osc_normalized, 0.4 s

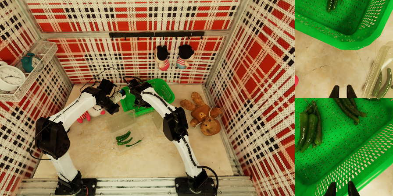R 447 -55 128, 36 -15 -92, -32 -95 3, 19. L 382 124 161, 26 -26 -93, -70 -71 1, 12. Camera -122 -65 877, 64 0 -77, -1 -100 -1

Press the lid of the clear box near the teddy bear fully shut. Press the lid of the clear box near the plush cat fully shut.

[-0.143, -0.056, -0.022, 0.000, 0.045, -0.307, 0.80, 0.001, 0.001, -0.001, 0.000, 0.000, 0.000, 0.77]
